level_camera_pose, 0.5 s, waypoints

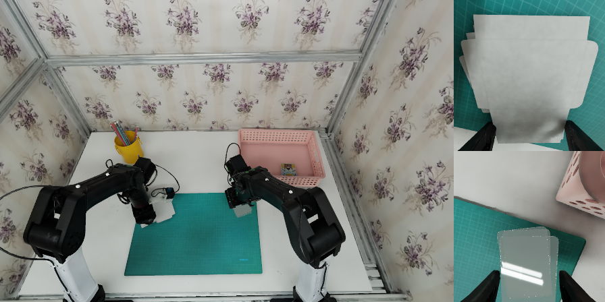R 46 836 469, -8 96 28, 95 -1 30, 60. L -296 857 424, 0 100 -2, 40 -2 -91, 68. Camera 881, 0 76 64, 100 0 0
R511709367492596528595499530060 L426714356500600498540498409068

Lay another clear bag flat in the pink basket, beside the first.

R514686371491595530595500530057 L426711356500600499540499408064
